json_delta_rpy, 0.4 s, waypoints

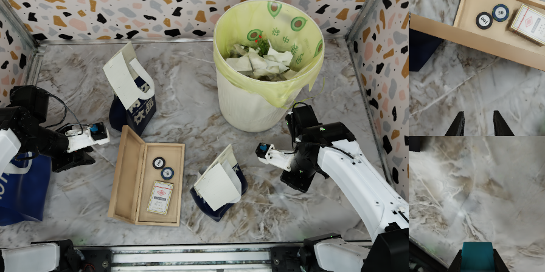R 198 -270 89, -2 -2 -100, 85 -52 -1, 29. L 253 252 144, 10 -39 -91, -96 -27 1, 31. Camera -21 -40 843, 42 0 -91, -2 -100 -1

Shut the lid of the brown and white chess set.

{"right": {"grip": 0.20}, "left": {"position": {"x": 0.6, "y": -6.7, "z": 13.2}, "rotation": {"roll": -3.4, "pitch": -0.9, "yaw": -0.6}}}
